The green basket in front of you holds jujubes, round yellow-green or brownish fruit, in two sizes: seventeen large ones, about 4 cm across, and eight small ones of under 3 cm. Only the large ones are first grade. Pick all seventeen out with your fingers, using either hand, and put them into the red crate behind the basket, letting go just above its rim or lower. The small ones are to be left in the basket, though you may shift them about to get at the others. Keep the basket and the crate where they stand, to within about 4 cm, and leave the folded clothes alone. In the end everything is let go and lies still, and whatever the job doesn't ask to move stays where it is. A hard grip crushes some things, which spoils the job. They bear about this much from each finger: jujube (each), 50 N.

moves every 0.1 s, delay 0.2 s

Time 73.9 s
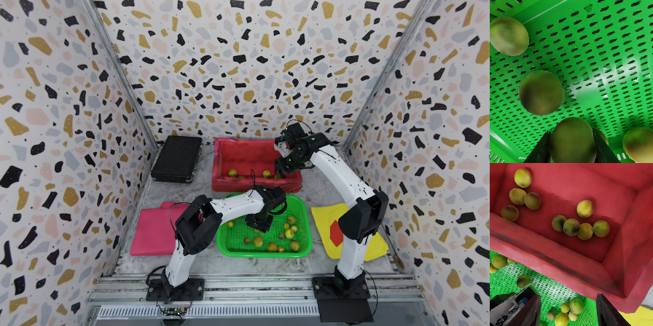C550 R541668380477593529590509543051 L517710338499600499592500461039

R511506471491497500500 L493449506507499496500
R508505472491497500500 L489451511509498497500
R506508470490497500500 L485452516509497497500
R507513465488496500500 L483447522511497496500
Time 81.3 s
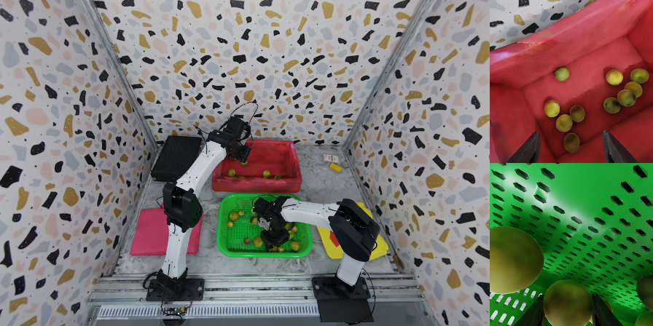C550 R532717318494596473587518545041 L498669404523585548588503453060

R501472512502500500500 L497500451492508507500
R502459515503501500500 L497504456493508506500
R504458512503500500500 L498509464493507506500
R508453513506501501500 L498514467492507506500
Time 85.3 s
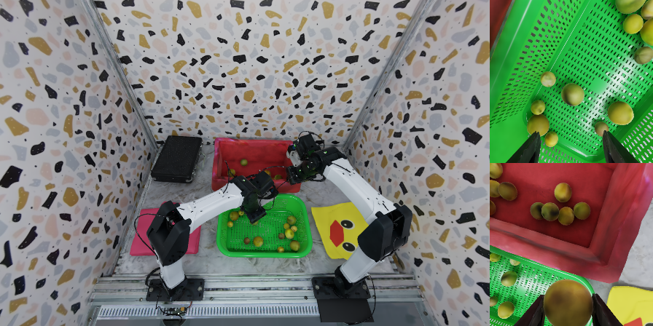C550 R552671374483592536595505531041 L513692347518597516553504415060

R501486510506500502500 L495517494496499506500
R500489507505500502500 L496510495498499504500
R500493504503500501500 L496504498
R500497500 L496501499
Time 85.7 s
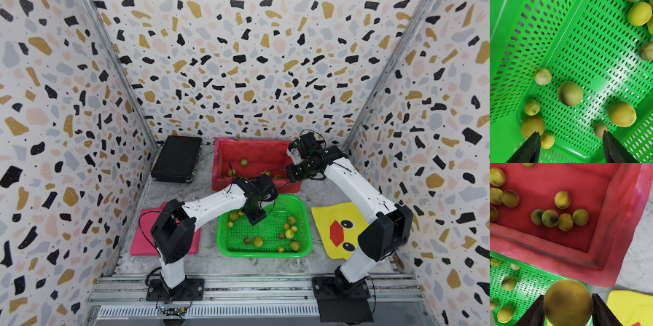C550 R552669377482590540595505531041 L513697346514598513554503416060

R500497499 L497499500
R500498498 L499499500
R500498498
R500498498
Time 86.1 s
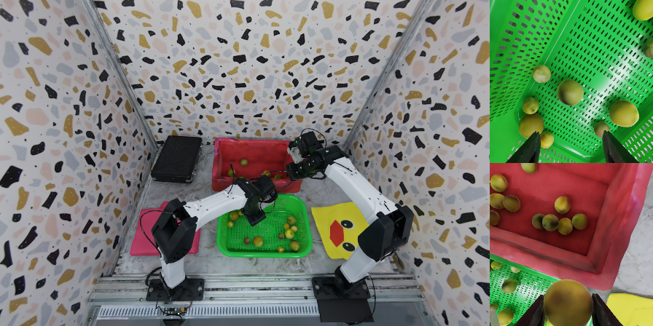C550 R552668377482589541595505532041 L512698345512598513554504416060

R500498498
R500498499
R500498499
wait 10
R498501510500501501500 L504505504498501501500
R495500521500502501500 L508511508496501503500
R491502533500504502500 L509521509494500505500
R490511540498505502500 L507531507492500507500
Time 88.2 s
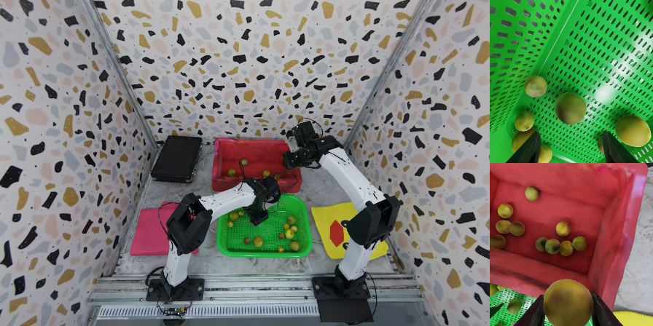C550 R548664390480586546596507528041 L515706348506600507554503416060

R492538532497507503500 L501529502
R493541532498507503500 L502527502
R494539530499506503500 L502522502
R494536528500505503500 L502518502
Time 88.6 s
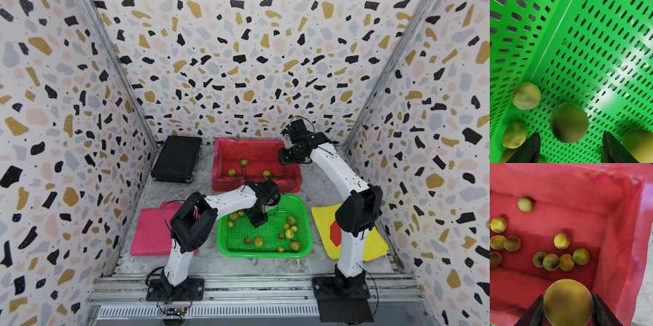C550 R546672400481587545597510521041 L515713348505600506554503416060

R495527521500504502515 L501515501498501500495
R497520514500503502515 L500513500498501501495
R498509505499502501509 L499513499498501501493
R499501497 L498512499498501501493
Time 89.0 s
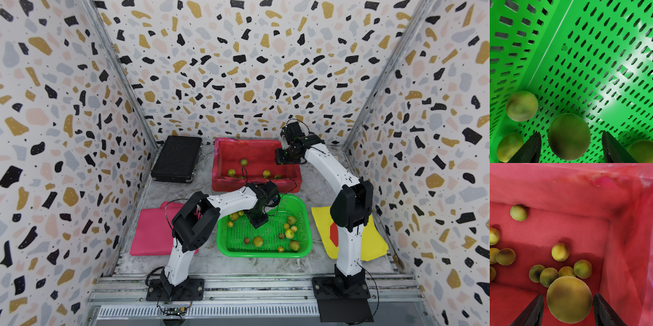C550 R544677405481587546598512518050 L516715348506600507554503416057

R501491487497504499500 L498511499498501501493
R503481478497507498500 L498511499498501501493
R504481480497507498500 L498511499498501501493
R506480471498507498500 L498511498498501501493
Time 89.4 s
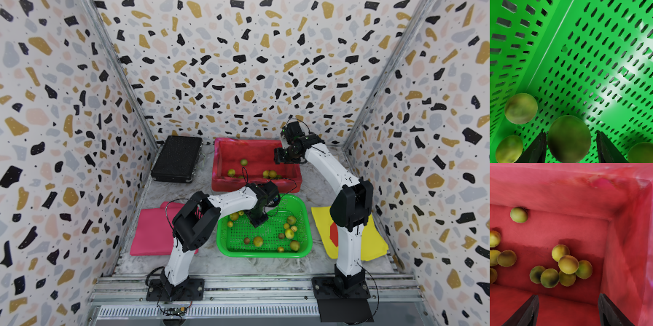C550 R545676404482587546598512515055 L516715349506600507554503416047

R509485465497508498500 L498508498498501501493
R515496457495510497500 L499494499499500500493
R518503454494511496500 L498484498499500500495
R518511457494512496500 L497470497500499499495
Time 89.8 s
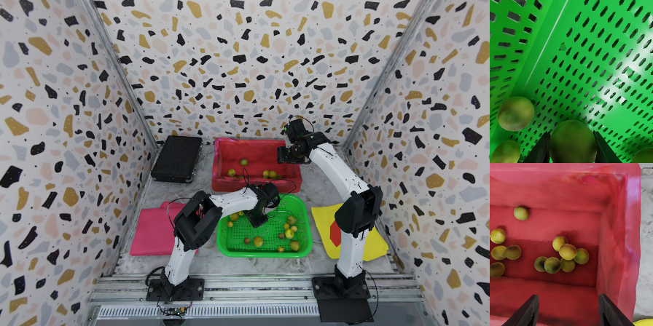C550 R547667397486587547599512509055 L516717348505600506553503415041

R517514461494512495500 L498455497501498498506
R514515470495510496500 L500450499502497497500
R511515473495509496500 L500440503505495494500
R510517473496509496500 L497437504506492493500
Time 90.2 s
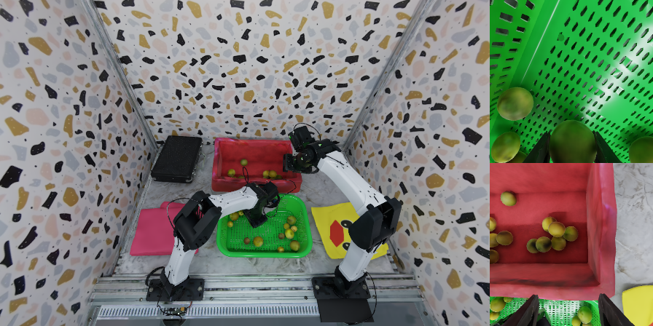C550 R552666384493589546600509498055 L514714347503600504553502415040

R509517471495509496500 L493436504507489493500
R507515478496507497500 L494448504506491494500
R506515479497508497500 L492449508507490494500
R506518476496508496500 L490449512507488494500
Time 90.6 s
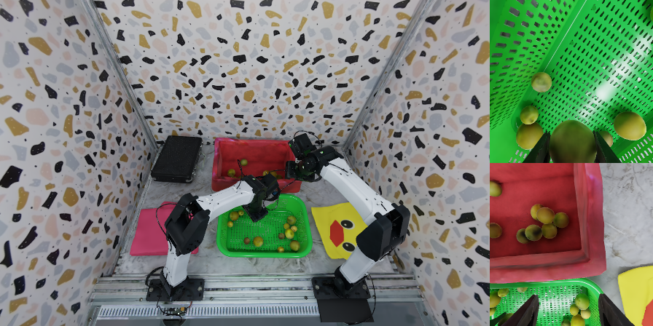C550 R555668375498590544599507490055 L514699349508599509558503419040

R505521471496509495500 L488442516508486492500
R505516478497507496500 L490448513508489493500
R505518477496508496500 L487449515509489493500
R505520475496509496500 L483452518509488493500
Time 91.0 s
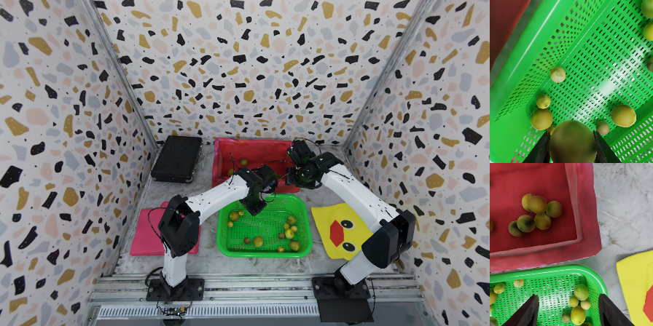C550 R555671368502591542599505484055 L511689353512598513566502425040

R504523472495509495500 L482453521510487493500
R502527466495511494500 L478452527511486492500
R502529463495513494500 L477453529512487492500
R500532460495514494500 L475458532512487492500
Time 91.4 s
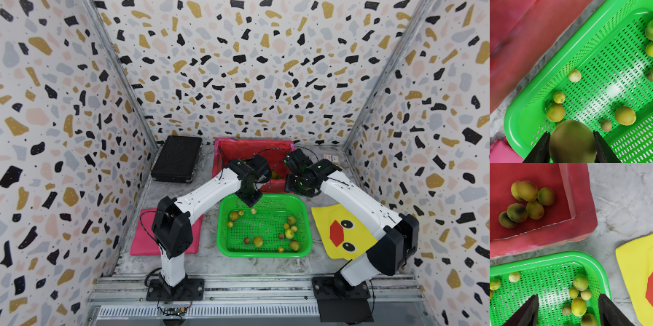C550 R555674362505591541598504478055 L507682357514597518572502431040

R500532460495515494500 L475462533511488492500
R499532462496516494500 L478465532511489492500
R500533462496516493500 L482465531512491492500
R501532463496515493500 L486467528512493492500
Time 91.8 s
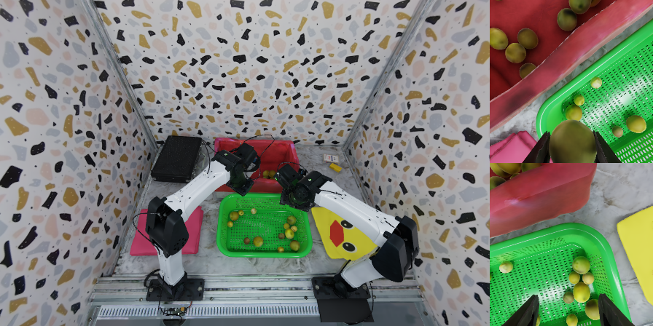C550 R551681351511593536595501469055 L499676367515596525581502441040

R502531465497514493500 L489469525511494493500
R506525475497511493500 L495471518510497494500
R507524478497510492500 L498472516509498494500
R508523480497509492500 L499475513508499495500
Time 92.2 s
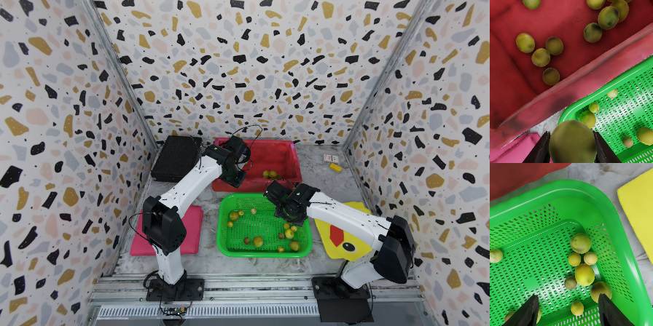C550 R548688340515593533591499459055 L492673374516594531586502448040

R508523480496507491500 L499477512508499495500
R509523481496506490500 L500479512507499496500
R510522484496505490500 L501480510507499496500
R511521484496504490500 L502481509507499496500
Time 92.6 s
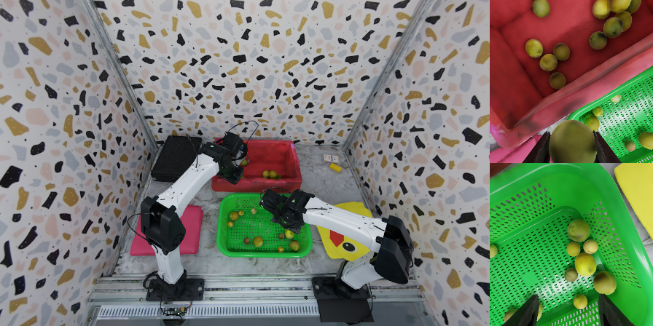C550 R546691336517593532588500453055 L491671376517593533586502450040

R512520485496503490500 L502482509506499496500
R512519486496502491500 L502483508506499496500
R512519486496502491500 L502483508506500496500
R511520486496501491500 L502483508506500497500
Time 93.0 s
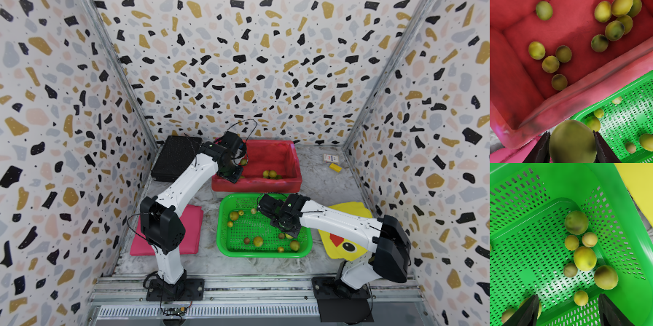C550 R545693333518594531587499450055 L490670377517592534587502450040

R510518487497501491500 L503483507506500497500
R510517489497501491500 L503483507506500497500
R511515492497501492500 L503483507506500497500
R512515494497501492500 L503485506505500497500
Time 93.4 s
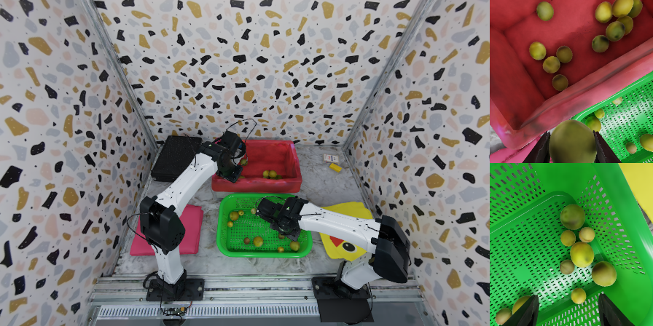C550 R545695330519594530586498450055 L490670378518592535587502450040

R512514494497500492500 L502489504504499498500
R512514494497500492500 L501493502
R510511495498500493500 L500495500
R507506497499500495500 L499496499
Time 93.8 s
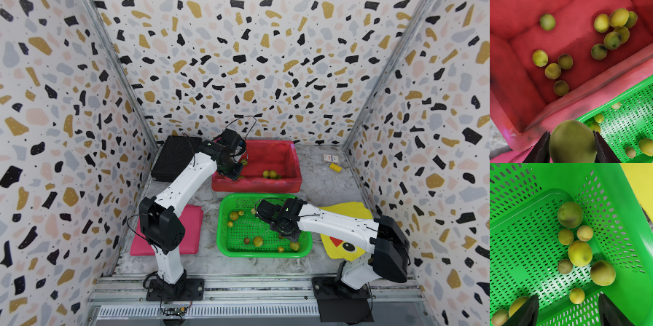C550 R546697329522593528586495449055 L491667380519590538587502450040

R504502499500500497500 L499496499
R503500500 L499496499
R503500499 L499496499
R503500499 L499496499
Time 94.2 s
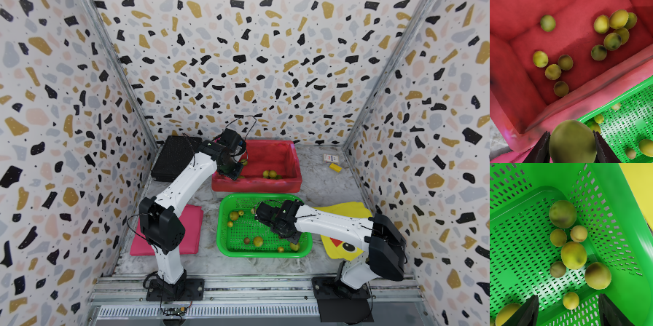C550 R547698329525593528586492449055 L491667380520590538587502450040

R502500499 L499497499
hold
hold
hold
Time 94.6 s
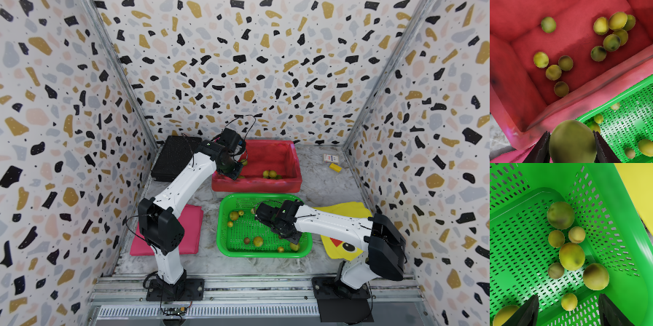C550 R547698329526593528586491449055 L491666379520590539587502451040

hold
R502506505497500500500 L503501512
R504511511494500500500 L505501524501500500500
R506520512491500500500 L508505536501501500500
R505527511490499502500 L507518541499501502500
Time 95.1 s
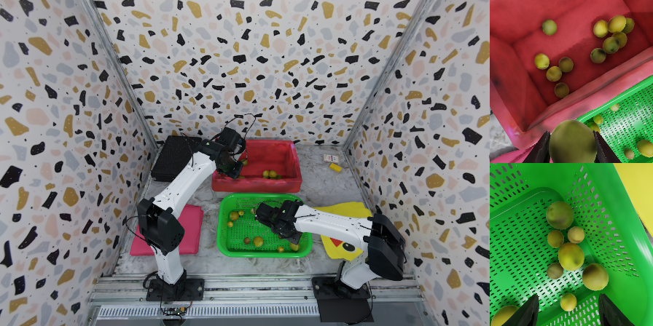C550 R548699329527592527586490449055 L491663381521589541587502451040

R502530507492498504500 L507528541498501503500
R499530506495498505500 L507532539498502503500
R496526507498498506500 L506536536499502503500
R494523508499498506500 L506539535
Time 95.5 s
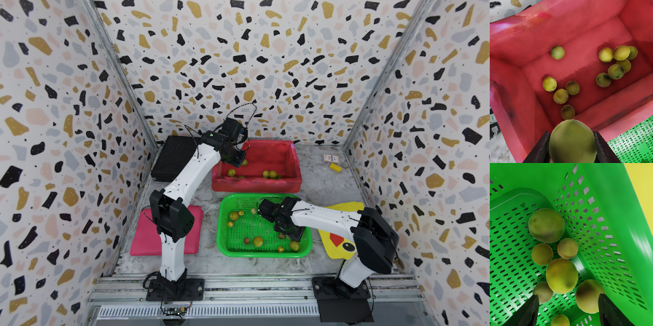C550 R553707332531593519584482449055 L494663394522586546588503453040

R494520508500499506500 L506545533501502502500
R494517508500499506500 L507548532
R494513507500500506500 L506546528502502501500
R493510506500500506500 L505547525
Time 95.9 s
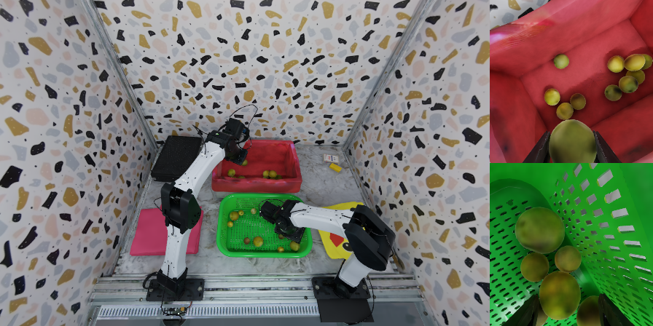C550 R555714333531593518585481451055 L496672404521586547588504453040

R493507505500500505500 L503539517500501501521
R493506504499500505500 L502530512499501501521
R494505503499500505495 L502516502498502502512
R494504503499500504495 L503506496497503502500
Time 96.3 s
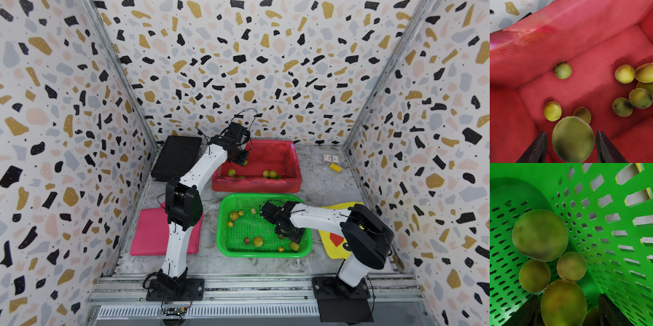C550 R554716334530594519585483451055 L497678409522584549588505453054

R495503502499500504493 L504495486495506504500
R494503503499500504493 L504485479493509504500
R494502502499500504493 L503489479493509505500
R495502502499500504493 L504499467490511506500
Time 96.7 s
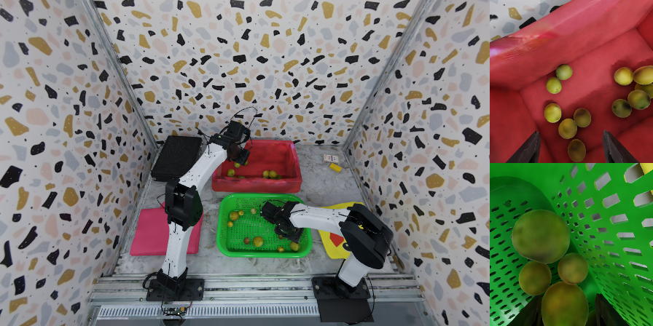C550 R554717334529594518585483451046 L497672408523583551588506452060

R496502501499500503493 L504510457487513507500
R495492500500500502493 L503511448486515507500
R493483498500500501493 L501504444488516506500
R489469496501499502495 L500502446490515505500
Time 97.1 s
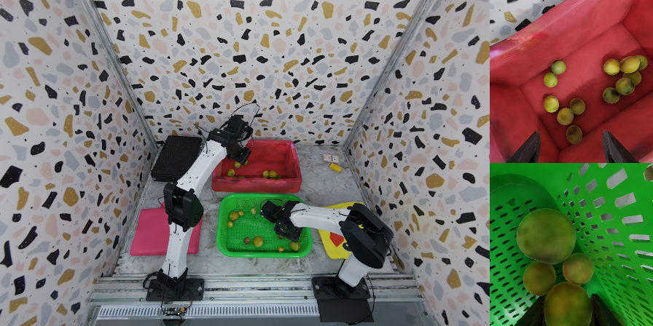C550 R553717334527595518586485451040 L498668402523586545584506446060

R487456495501498502506 L500504449490515505500
R489456493502498502500 L501510459491513505500
R493452495503496503500 L501514463490513505500
R498451497503494503500 L501516464490512505500
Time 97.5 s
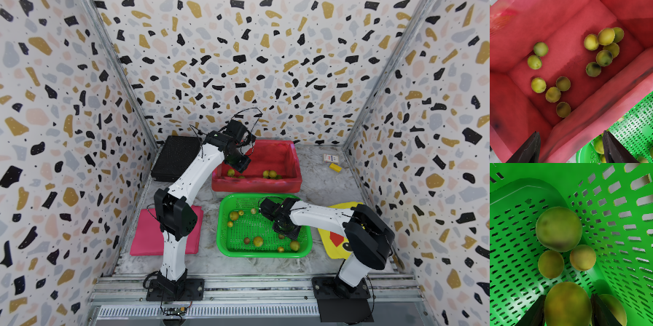C550 R550711334525595518587486452040 L498665388525589537576505436060

R497447500504492504500 L500515462490513505500
R498457500503493503500 L500512469492511504500
R500459505503491503500 L500510469492511503500
R503459510504489503500 L500511467492511504500
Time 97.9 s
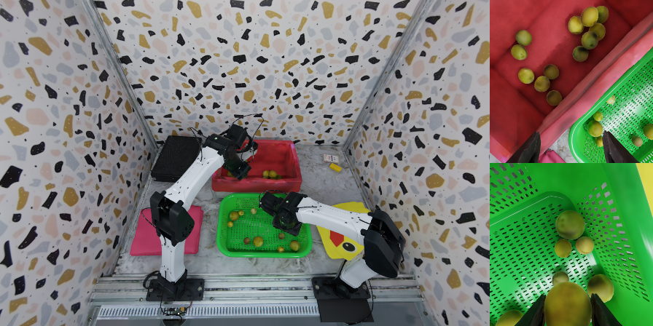C550 R547697335519595523590493457040 L499666378525592529569504428060

R503452516505488504500 L500514462491512504500
R503458514505490505500 L501513468491510504500
R504460518505489505500 L501513466491511504500
R505463521505487505500 L501515464491512504500
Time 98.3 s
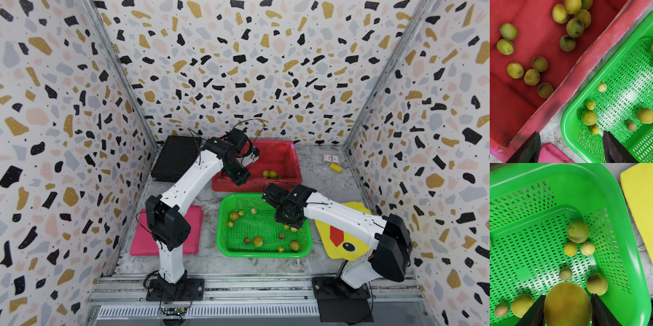C550 R547687339513595528594497465040 L499667371525594524563503423060

R504464523505488505500 L501516462490512505500
R503464528507487507500 L502517456489514505500
R502466531507486507500 L504519453489515505500
R502468537508485508500 L505525448488517506500
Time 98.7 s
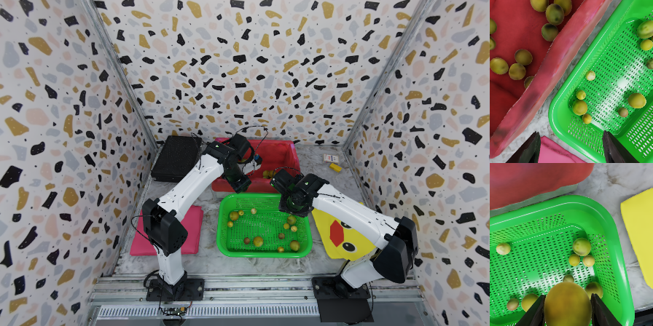C550 R549680346508595530596500473040 L500668364524595519557502418060

R500469541509484509500 L507526448487517506500
R497475543509484509500 L509529452488517506500
R495480545508484508500 L510532454488516506500
R493483543508485507500 L512536458488516506500
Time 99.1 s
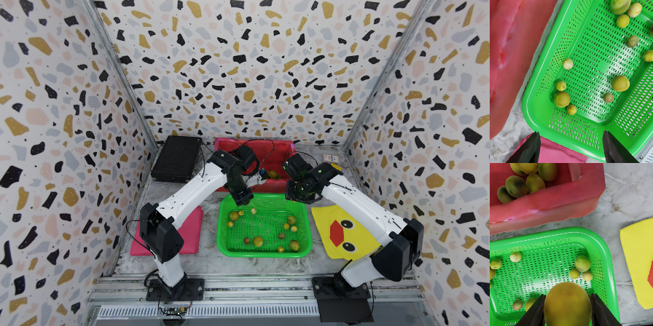C550 R554673357498594535598508484040 L503673350522597508543497410060

R493482540508486507500 L515537463489515505500
R493482535508488507500 L517537469490514504500
R493481531508490507500 L517539473490513504500
R492483523507492506500 L512534480491509504500
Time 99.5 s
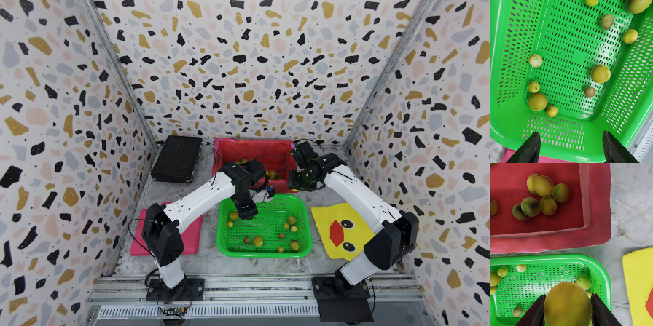C550 R554672367492593536599511494040 L507680340518598499531493405060

R491484519507494505500 L510534482491508505500
R492485517507495504500 L508532482491507505500
R493485516507496504500 L506530482491507505500
R494486515506497504500 L504530482491506505500
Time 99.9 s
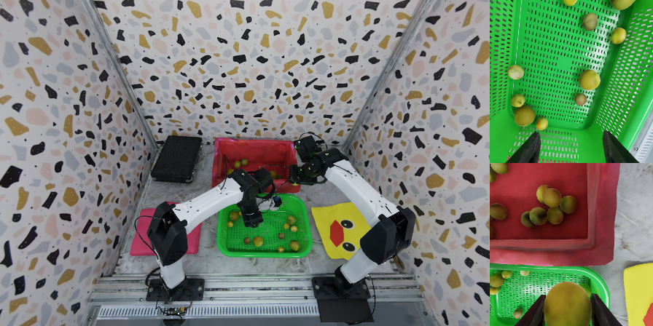C550 R554671373486592536599514501040 L513686335517598495523491403060

R494486514506498504500 L502529484492506505500
R494485513506498504500 L502527484492505505500
R494486512506499504500 L501526485492505505500
R494486512506499503500 L500525485492504505500
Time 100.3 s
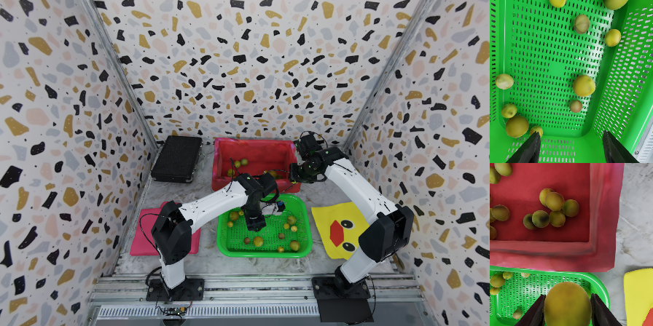C550 R554671374485592536599515502040 L515690333517598493520489403060

R494486511506499503500 L499525485492504505500
R494486511506499503500 L499526484492503505500
R495486510506499503500 L499525484492503505500
R495486510506499503500 L498523486493502505500
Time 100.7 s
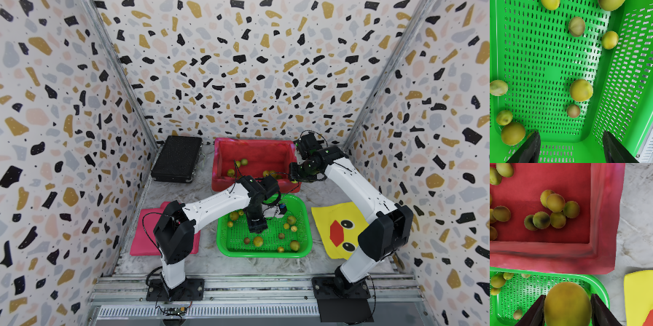C550 R554671375485592537599515503040 L517692332516598492518489402060

R495488509505499503500 L496521488493502505500
R497493506503500502500 L495519488493501505500
R498497503 L494519488493501506500
L494519488493501506500
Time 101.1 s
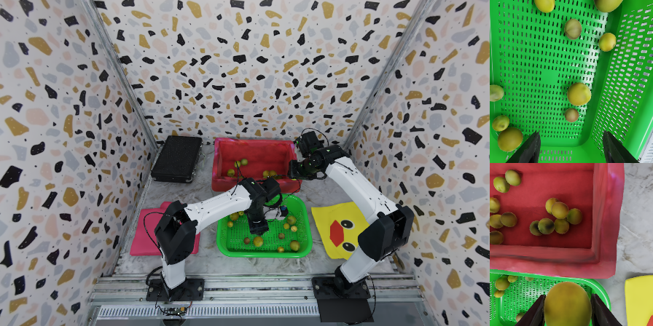C550 R553668377483590540599517504040 L518693331517598492517489402060

L494516490493501505500
L495510493495501504500
L497503496
L498500498
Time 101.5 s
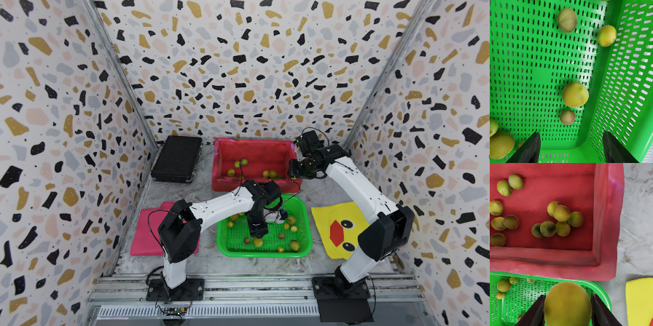C550 R553667377483589541598517504040 L517697329513598487517485403060

L498499499
hold
hold
hold
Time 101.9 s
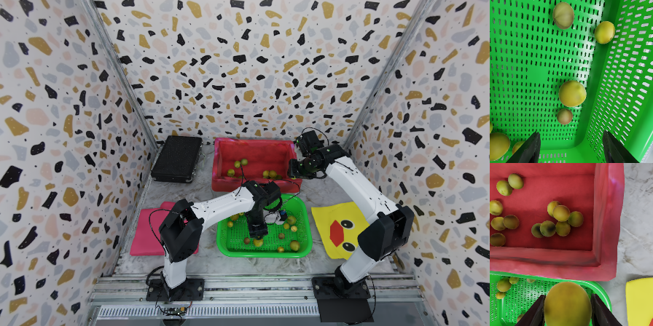C550 R553667378483589541598517504040 L517698329512598485517483403060

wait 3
L501499501
L501499501
L501499501
L501499501
L501499501
L501499501
hold
R494500510501496499500 L505505498502502501500
R487500519502493498500 L510512495504504503500
R481501528502489496500 L510522495506506505500
